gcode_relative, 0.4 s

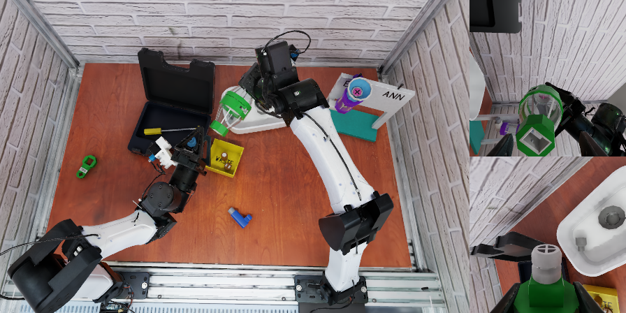R 503 -71 269, 62 30 -73, -35 -72 -60, 44. L 361 51 244, 92 -36 15, -9 17 98, 60. Camera 67 -30 911, 34 0 -94, 2 -100 1

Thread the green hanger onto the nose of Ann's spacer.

T1 G91 G1 X-2.5 Y6.8 Z4.4 A0.2 B-2.3 C2.6 S0.0
T2 G91 G1 X13.8 Y28.9 Z-24.4 A8.2 B6.7 C-3.5 S60.0
